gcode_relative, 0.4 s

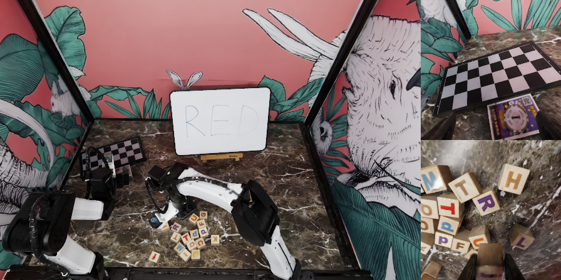R 204 36 89, -1 -3 -100, 76 64 -3, 28. L 380 351 85, 87 31 -40, 23 -95 -23, 93. Camera -120 -50 893, 64 -1 -77, 1 -100 2

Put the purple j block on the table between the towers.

T1 G91 G1 X66.4 Y-56.4 Z-26.0 A-1.7 B1.3 C-23.1 S0.0
T2 G91 G1 X0.0 Y0.0 Z0.0 A0.0 B0.0 C0.0 S93.0
